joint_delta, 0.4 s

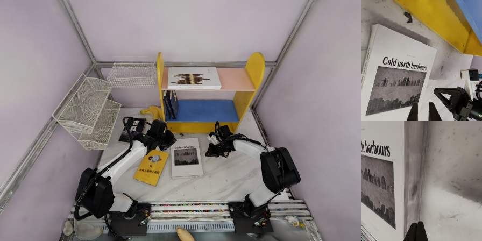R joints 18 95 55 -33 -31 16, 286 -116 63, 7 57 -82, 13 -82 -55, 0. L joints -28 81 62 -31 13 -61, 319 82 175, 45 -51 -73, 30 -69 66, 7. Camera -117 50 893, 63 -1 -78, -1 -100 0

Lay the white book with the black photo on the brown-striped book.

R500500500500500499500 L581633493341624844493
